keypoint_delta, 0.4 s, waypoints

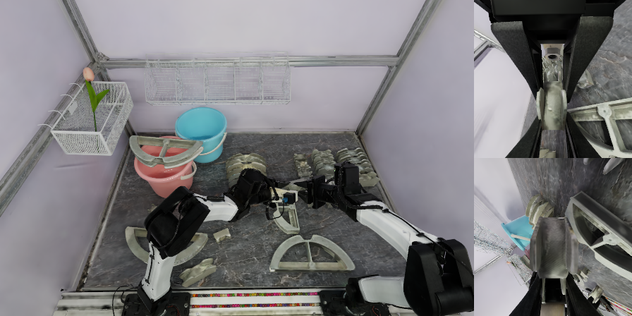R 216 722 460, -67 53 52, 8 75 -66, 29. L 183 736 472, 87 28 41, 7 75 -66, 30. Camera 864, 0 77 64, 100 0 0

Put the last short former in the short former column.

R499491502499512485494470526 L500500500503519484499480518
